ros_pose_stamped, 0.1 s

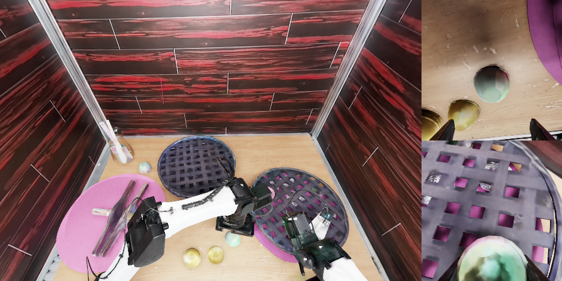R 182 -349 73, 51 -49 -71, -69 -72 1, 59. L 190 -83 83, -1 1 -100, -17 -99 -1, 76. Camera -75 -27 796, 70 3 -71, 2 -100 -3
right_pose: {position: {x: 0.1822, y: -0.3494, z: 0.0727}, orientation: {x: 0.858, y: -0.344, z: 0.353, w: 0.145}}
right_gripper: {position: 0.0589}
left_pose: {position: {x: 0.1904, y: -0.0833, z: 0.0831}, orientation: {x: -0.996, y: 0.084, z: 0.004, w: 0.006}}
left_gripper: {position: 0.0755}

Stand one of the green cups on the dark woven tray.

right_pose: {position: {x: 0.1828, y: -0.3505, z: 0.0738}, orientation: {x: 0.854, y: -0.349, z: 0.357, w: 0.145}}
right_gripper: {position: 0.0822}
left_pose: {position: {x: 0.1905, y: -0.0836, z: 0.0834}, orientation: {x: -0.996, y: 0.084, z: 0.004, w: 0.005}}
left_gripper: {position: 0.0763}
